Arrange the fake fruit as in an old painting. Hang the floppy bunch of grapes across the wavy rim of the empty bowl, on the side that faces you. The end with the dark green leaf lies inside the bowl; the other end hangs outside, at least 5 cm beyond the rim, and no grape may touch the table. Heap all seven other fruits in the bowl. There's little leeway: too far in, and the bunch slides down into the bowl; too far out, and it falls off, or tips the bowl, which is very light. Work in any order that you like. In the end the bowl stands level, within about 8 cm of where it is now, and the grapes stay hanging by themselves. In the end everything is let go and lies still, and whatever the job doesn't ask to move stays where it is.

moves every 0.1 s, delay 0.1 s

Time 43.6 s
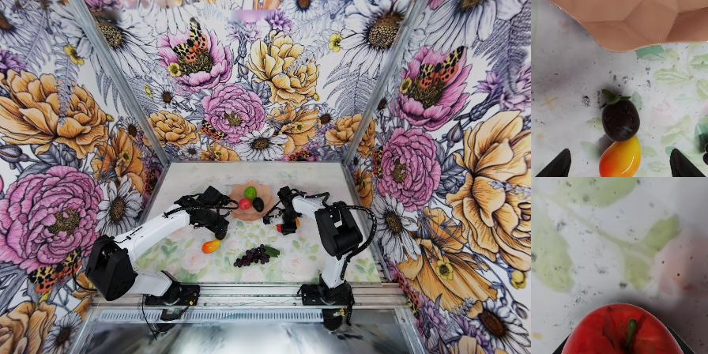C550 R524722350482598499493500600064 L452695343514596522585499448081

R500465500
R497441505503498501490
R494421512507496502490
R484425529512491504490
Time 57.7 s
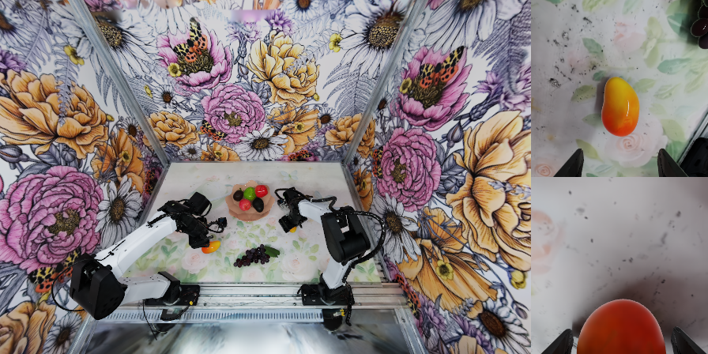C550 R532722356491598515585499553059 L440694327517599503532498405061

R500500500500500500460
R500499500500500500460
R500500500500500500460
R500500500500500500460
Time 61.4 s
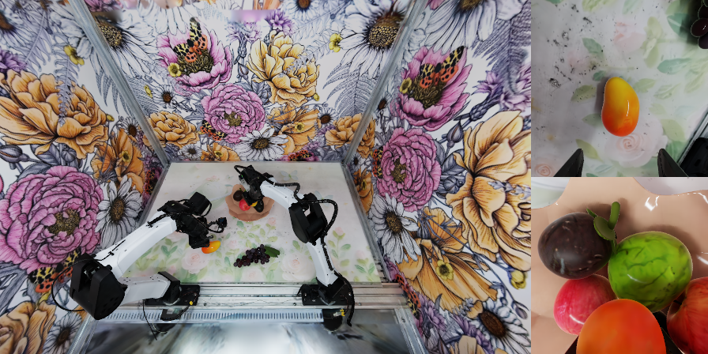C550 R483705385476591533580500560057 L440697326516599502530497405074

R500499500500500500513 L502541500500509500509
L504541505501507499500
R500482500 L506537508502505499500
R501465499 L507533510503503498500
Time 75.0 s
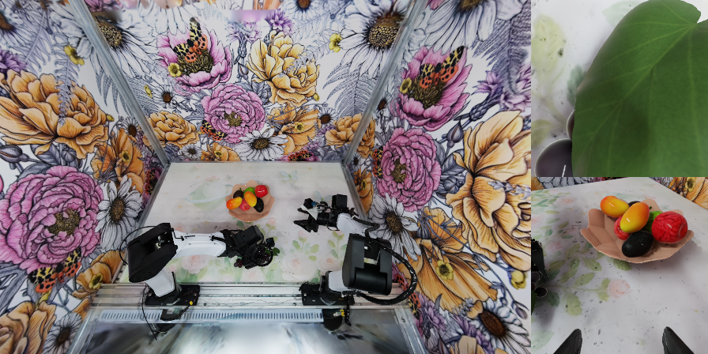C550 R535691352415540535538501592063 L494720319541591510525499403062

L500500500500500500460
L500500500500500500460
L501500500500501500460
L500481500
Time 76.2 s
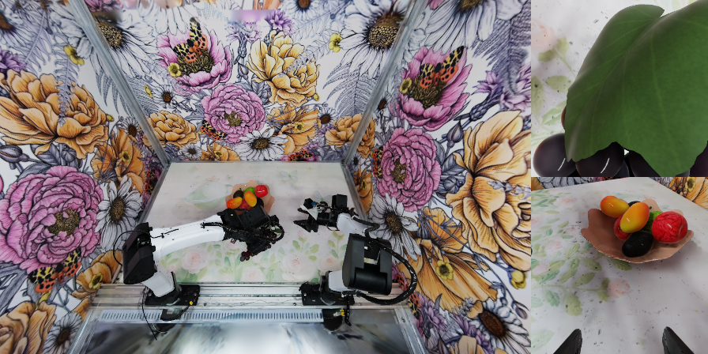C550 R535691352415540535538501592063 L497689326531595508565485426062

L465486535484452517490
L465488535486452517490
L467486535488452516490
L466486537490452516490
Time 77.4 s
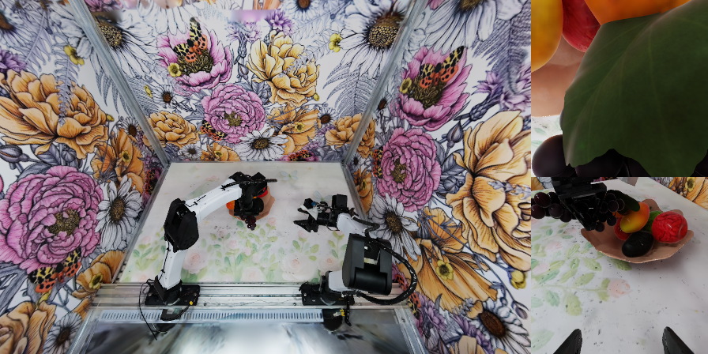C550 R535691352415540535538501592063 L485699357501600503600499503062

L499512502
L497506501
L495503499
L494502498500500503490
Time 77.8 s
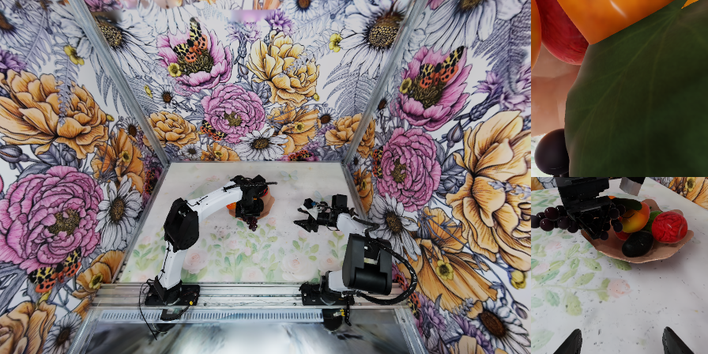C550 R535691352415540535538501592063 L486702358503600505600497503062

L493501497499500504490
L493500496499500504490
L493500496499500504490
L494500496499500503490
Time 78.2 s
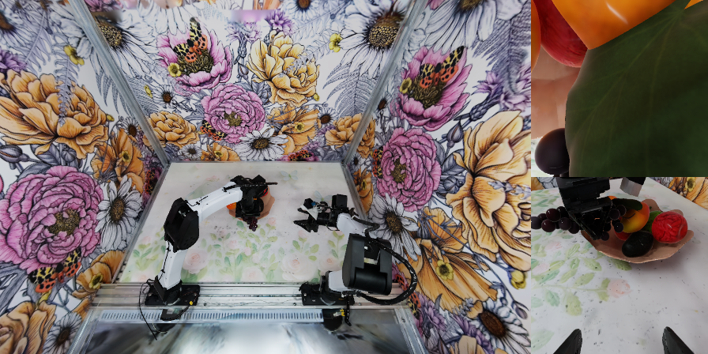C550 R535691352415540535538501592063 L485702358502600505600498503062

L495500496
L497500497
L498500498
hold
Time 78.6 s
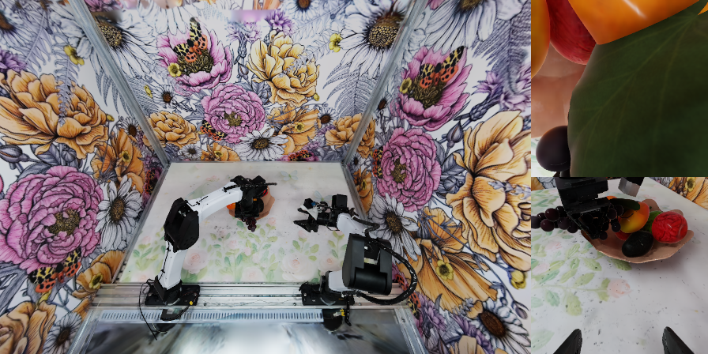C550 R535691352415540535538501592063 L484702357500600505600500503062

hold
hold
L501499500500500500533
L501499500500500500533
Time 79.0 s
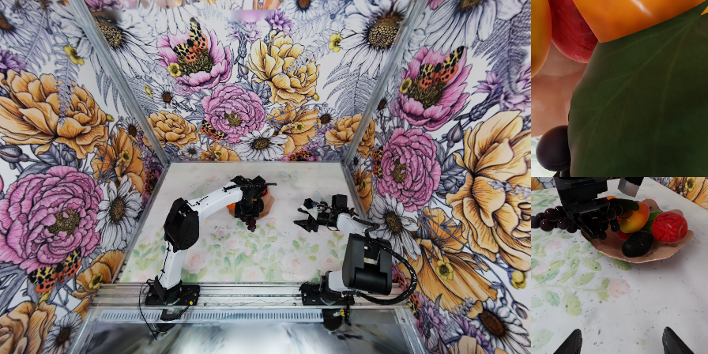C550 R535691352415540535538501592063 L484702357499600504600500503066

L501499500500500500528
hold
L501499501
L501499501
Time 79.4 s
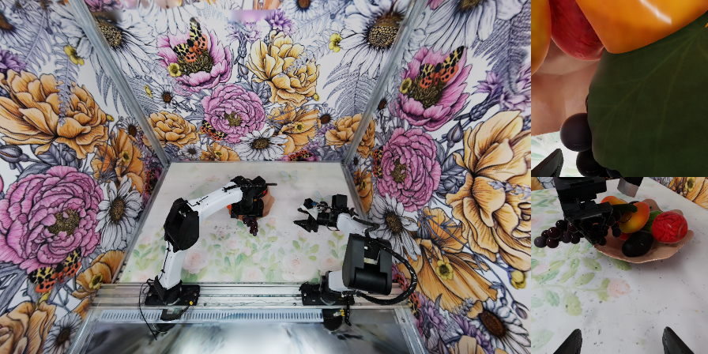C550 R535691352415540535538501592063 L484702357499600504600501503094

L501499501
L500486500
L498474498
L496451495
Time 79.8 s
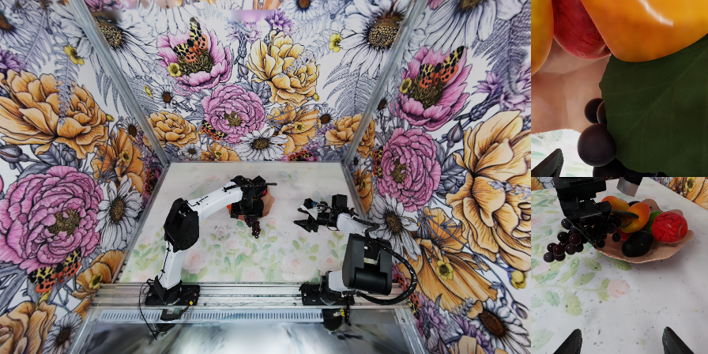C550 R535691352415540535538501592063 L484699357499600504600501503094

L492435491
L475442489
L458458486
L447481485500507497500
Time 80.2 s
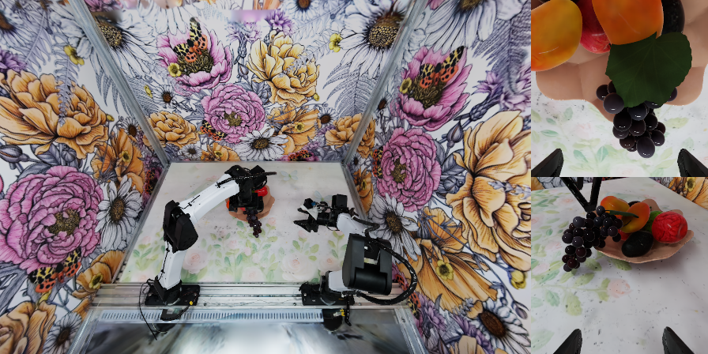C550 R535691352415540535538501592063 L482684355501600506600499503094

L447494491503514491500
L458500497510523482500
L473499505516531475500
L482499510522536471500
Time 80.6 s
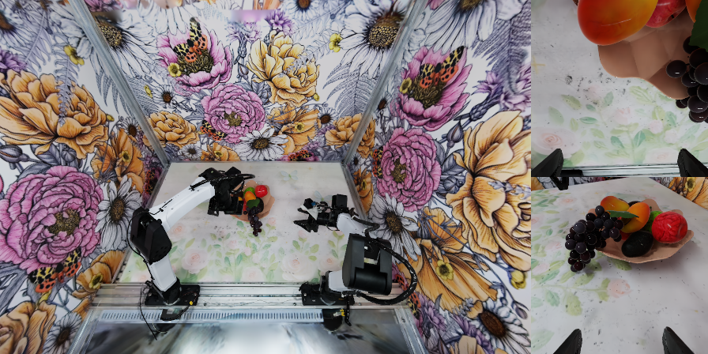C550 R535691352415540535538501592063 L461685350508600505599492492094

L486497513526539469500
L487497514531540469500
L487495514534541470500
L488493514538540471500
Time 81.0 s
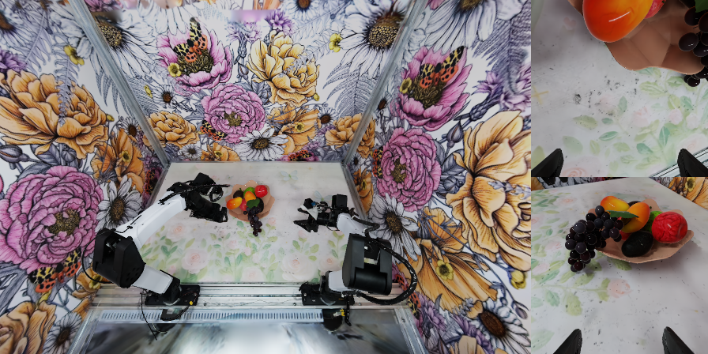C550 R535691352415540535538501592063 L447690348540590515585469458094

L488490514542540472500
L487489512546538473500
L486487510549537474500
L485485508551534476500
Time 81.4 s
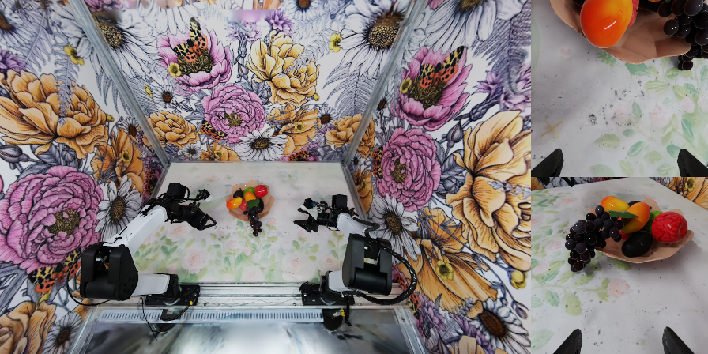C550 R535691352415540535538501592063 L436694349565571525562468429094

L483484507554532477500
L486486505545526481500
L487489502536520485500
L497486500527514490500
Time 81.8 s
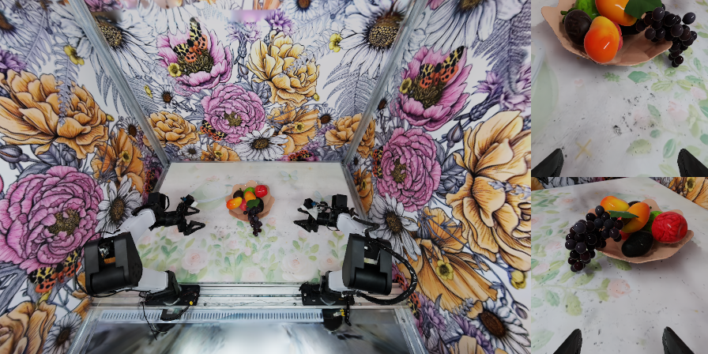C550 R535691352415540535538501592063 L428696351580551531543486411094

L503484500519510492500
L505483501514506493500
L504485502510504494500
L503486503508502494500
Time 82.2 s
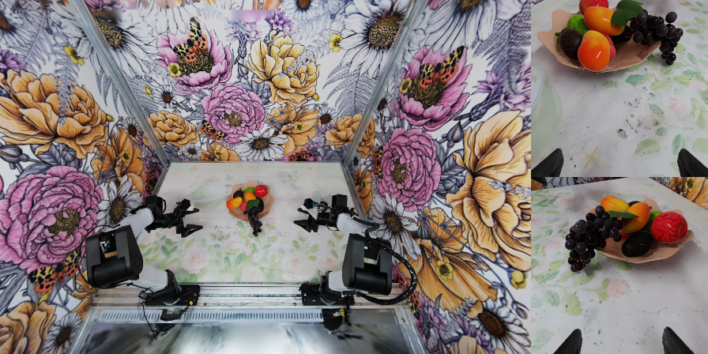C550 R535691352415540535538501592063 L428695350583547530538493408094

L502487503507502494500
L502488503506501494500
L501490503505501495500
L501494502503500497500
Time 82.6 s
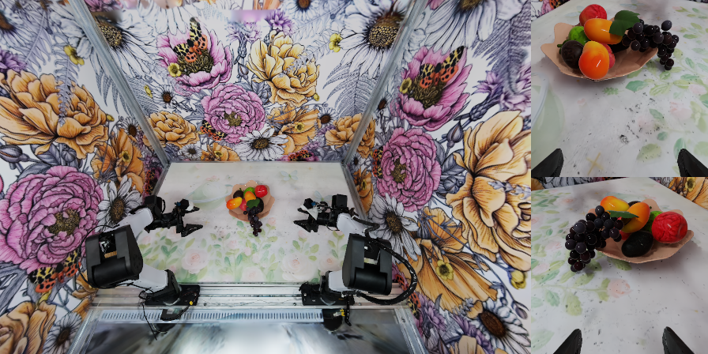C550 R535691352415540535538501592063 L429693351585542531536496407094

L501497501
hold
hold
hold
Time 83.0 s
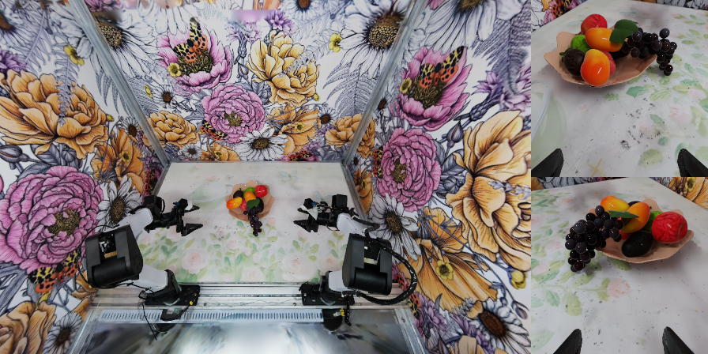C550 R535691352415540535538501592063 L429692351586540532536498407094

hold
hold
hold
L500501499
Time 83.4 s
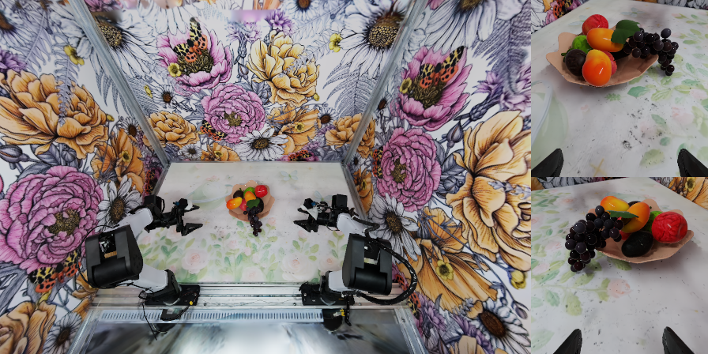C550 R535691352415540535538501592063 L429692352586540532536498407094

L500502498
R487497510495503496500 L500502498
R473494520490506491500 L500502498
R462491531483512484500
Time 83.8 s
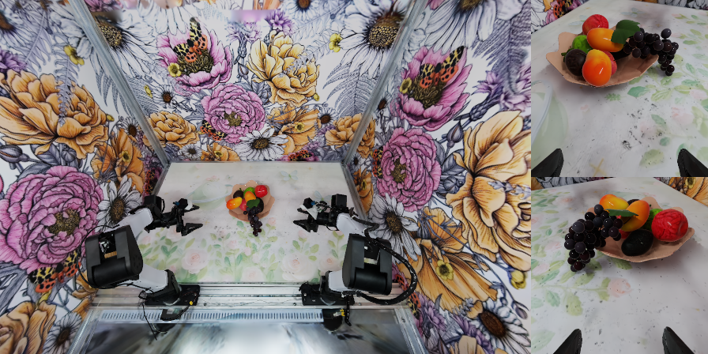C550 R532692352416544532538505592063 L429692352586540532536498407094

R461487539479519479500
R464488544476527475500
R467496544473532473500
R470504538472535472500
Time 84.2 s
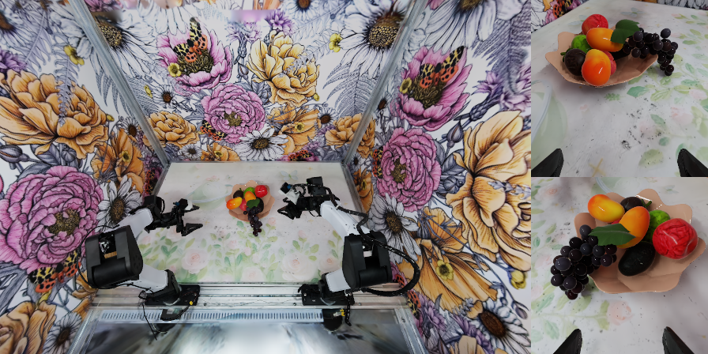C550 R514684365431566530549511587063 L429692351586540532536497407094

R474507532474537472500
R477508525479536472500
R479507520482535473500
R481507514486533475500
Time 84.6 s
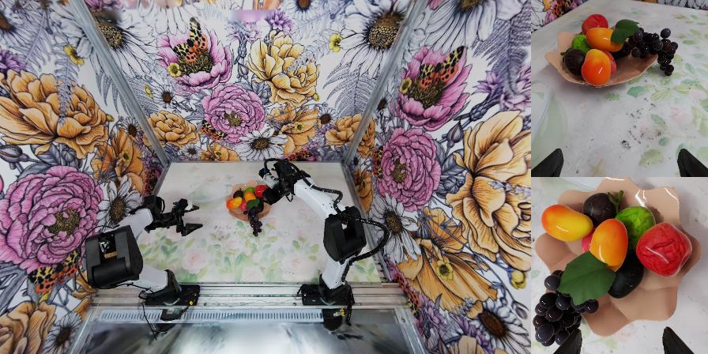C550 R498685377462588528575512565063 L429692351586540532536497407094

R483507510488531476500
R483508506492526480500
R481509504494521483500
R485509500496515488500
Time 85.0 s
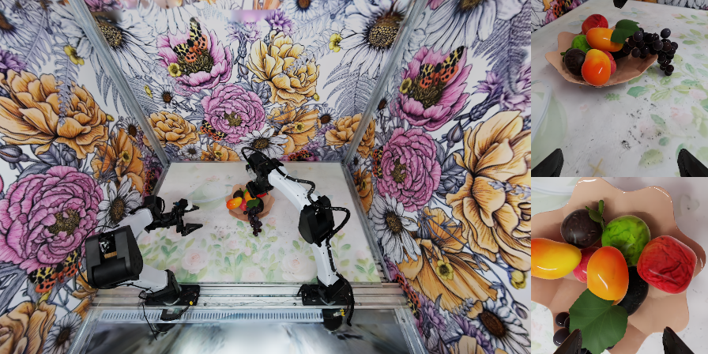C550 R488687381480595526587505549063 L429692351586540532536497407094

R486508500498510492500
R496505498499507494500
R501501500501505496500
R503499501502504497500
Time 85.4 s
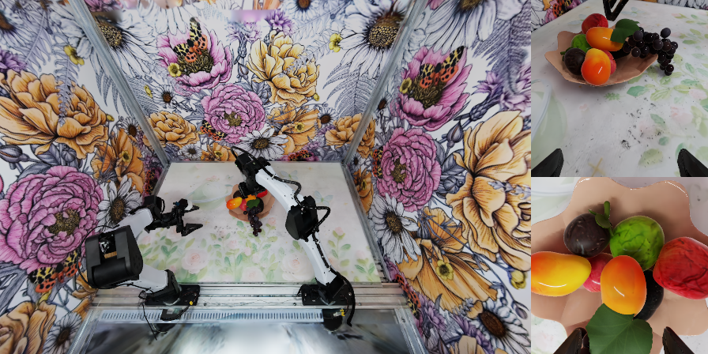C550 R484689381487596523590502544063 L429692351586541532537497407094

R502499503502503498500
R501498503502503498500
R500498504503502498500
R500500503503502499500
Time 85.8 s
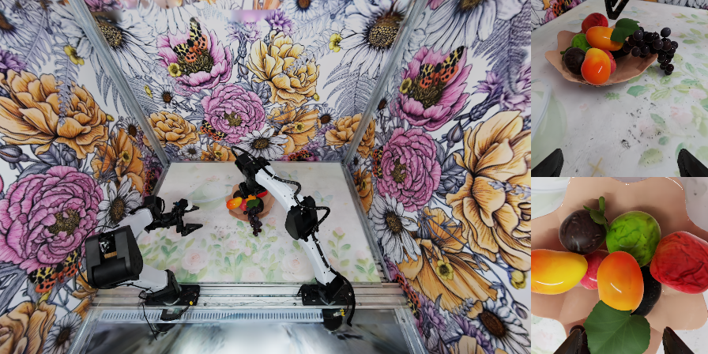C550 R484688381488596524591501542063 L429692351585541532537497407094

R499502502
R499502501
hold
hold
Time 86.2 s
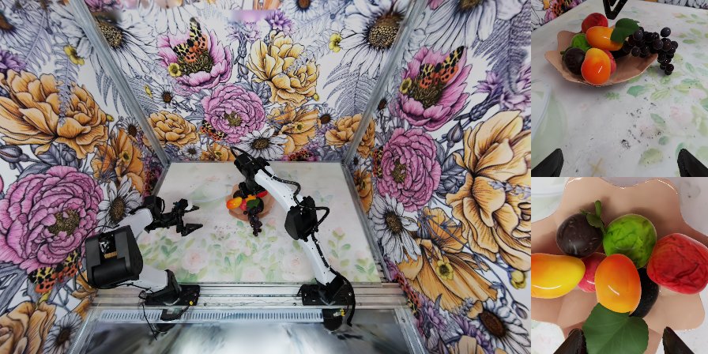C550 R484689381490596525591499541063 L429692351585541532536497407094

hold
hold
R500498500
R500497499
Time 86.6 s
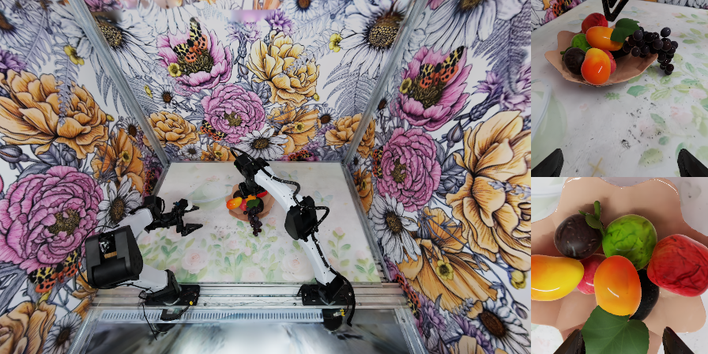C550 R484690381490596525591499541063 L429692351585541532536497407094

R500497499
R500496499
R500496499
R500496499
R498507502
R495517504
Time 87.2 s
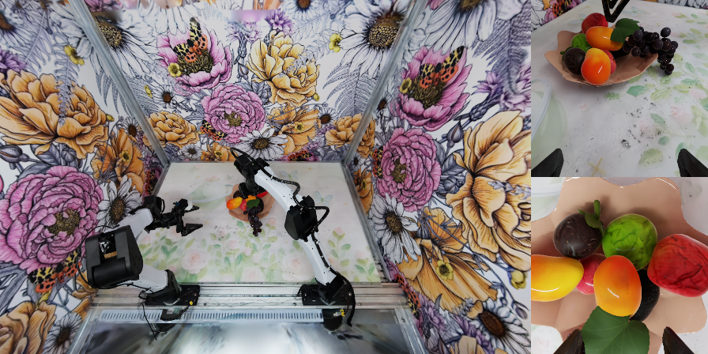C550 R484691381490596525591499541063 L429692351585541532536497407094

R494524506
R493524508
R492522510
R493521510
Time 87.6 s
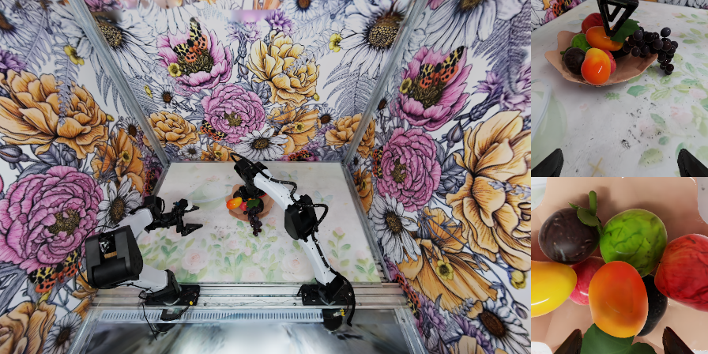C550 R484698382491597524591499541063 L429692351585541532536497407094

R493519510
R495521508
R496521507
R498523505
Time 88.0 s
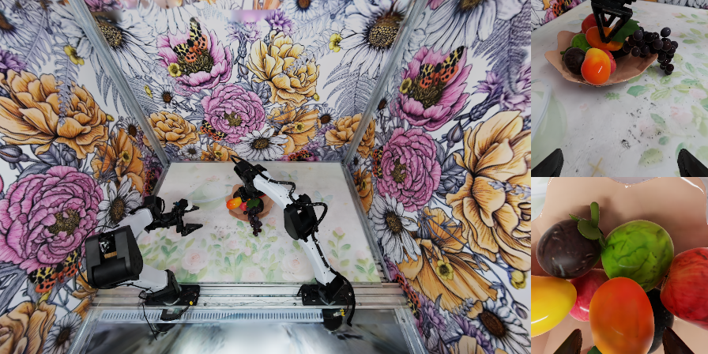C550 R482701384488595527591500541063 L429692351585541532536497407094

R499521504
R500520503497500498500
R500518502497500498500
R500517502497500498500
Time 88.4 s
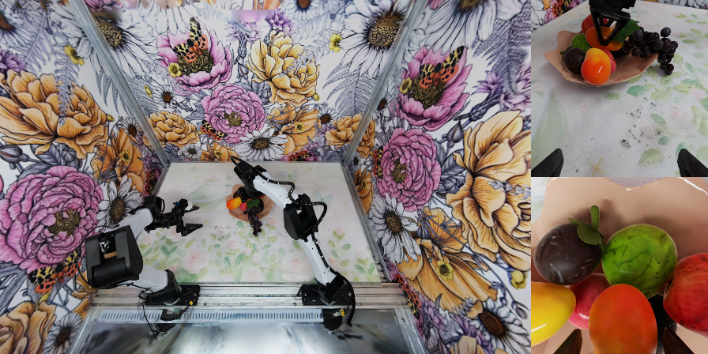C550 R482702385488596527591500541063 L429692351585541532536497407094

R500514502
R500513502
R500510502
R500505502
